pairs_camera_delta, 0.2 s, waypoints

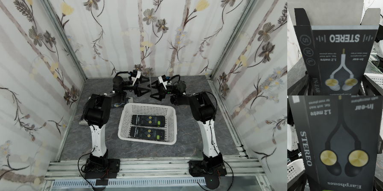R 47 -31 880, -99 5 -15, -15 -69 71, 94. L 31 -66 841, 99 -3 -10, -4 77 -64, 89. Camera 883, -2 -61 -79

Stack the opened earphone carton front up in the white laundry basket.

R: grip=-32 | L: position x=+0 y=+0 z=+0 grip=-2
